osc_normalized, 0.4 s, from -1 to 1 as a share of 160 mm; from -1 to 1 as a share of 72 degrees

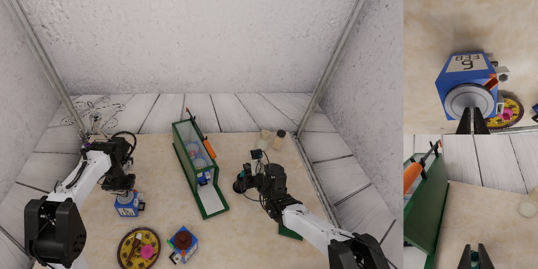R 414 -202 173, 90 26 -36, 28 -96 0, 9. L 335 264 122, -2 -1 -100, -11 -99 2, 3. Camera -75 5 863, 69 -4 -72, -4 -100 2

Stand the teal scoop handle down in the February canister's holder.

[0.006, -0.003, 0.012, 0.001, -0.011, 0.000, 1.00, -0.001, -0.004, 0.003, -0.007, -0.001, 0.005, 1.00]
